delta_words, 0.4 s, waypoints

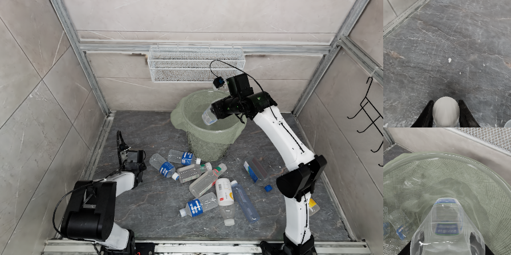R 120 573 601, -35 69 63, 85 -5 52, 57. L -276 826 473, -36 69 62, 84 -5 54, 28. Camera 874, 1 76 65, 100 -1 0

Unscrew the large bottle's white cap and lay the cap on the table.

R left 16 down 57 away 7 tipnear 9 close 40 L left 6 down 12 tipaway 1 ccw 1 tipleft 6 close 28
